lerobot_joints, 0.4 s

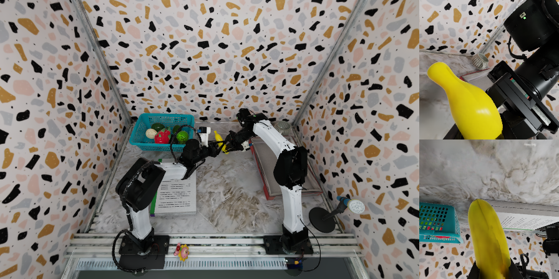R joints 20 127 119 -72 -39 103, 401 -43 156, -8 64 -76, -98 -18 -5, 24. L joints -32 106 53 48 21 -38, 407 -22 200, 60 -80 -6, -59 -50 63, 33. Camera -136 54 862, 65 -2 -76, 0 -100 2
{"right_j1.pos": 20.0, "right_j2.pos": 126.8, "right_j3.pos": 119.2, "right_j4.pos": -71.6, "right_j5.pos": -39.3, "right_j6.pos": 102.9, "right_grip.pos": 23, "left_j1.pos": -32.0, "left_j2.pos": 105.9, "left_j3.pos": 53.4, "left_j4.pos": 48.1, "left_j5.pos": 20.7, "left_j6.pos": -38.3, "left_grip.pos": 31}

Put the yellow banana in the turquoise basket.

{"right_j1.pos": 20.0, "right_j2.pos": 126.8, "right_j3.pos": 119.2, "right_j4.pos": -71.6, "right_j5.pos": -39.3, "right_j6.pos": 102.9, "right_grip.pos": 20, "left_j1.pos": -31.9, "left_j2.pos": 105.9, "left_j3.pos": 53.5, "left_j4.pos": 47.3, "left_j5.pos": 20.8, "left_j6.pos": -38.2, "left_grip.pos": 22}
